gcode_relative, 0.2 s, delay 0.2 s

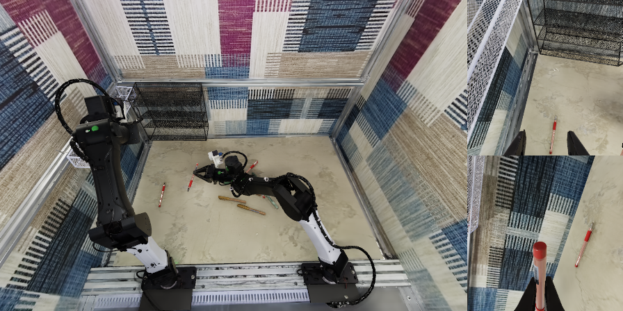R 385 218 150, 18 98 -9, 22 -13 -97, 8. L 397 424 386, 69 17 -71, 19 -98 -6, 37. Camera -119 58 888, 63 -1 -78, -3 -100 -1

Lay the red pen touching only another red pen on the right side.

T1 G91 G1 X-0.3 Y0.3 Z-0.6 A-0.1 B0.2 C0.1 S0.0
T2 G91 G1 X-6.1 Y-39.8 Z-37.6 A-1.0 B5.6 C-7.0 S38.2
